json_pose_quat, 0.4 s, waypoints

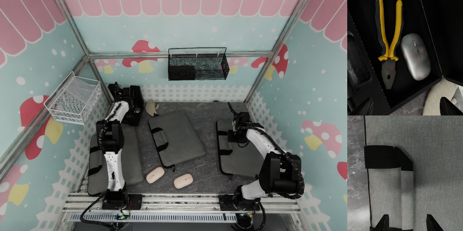R 329 -327 103, 32 -4 -95, -12 -99 0, 42. L 557 348 114, 51 21 -84, 82 -43 39, 74. Camera -124 34 883, 63 1 -77, 1 -100 0
{"right": {"position": [0.329, -0.327, 0.103], "rotation": [0.012, 0.985, -0.059, 0.161], "gripper": 0.042}, "left": {"position": [0.557, 0.348, 0.114], "rotation": [0.055, 0.797, 0.532, 0.280], "gripper": 0.074}}

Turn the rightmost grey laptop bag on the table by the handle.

{"right": {"position": [0.329, -0.327, 0.102]}, "left": {"position": [0.563, 0.338, 0.163], "rotation": [0.045, 0.883, 0.234, 0.405], "gripper": 0.086}}
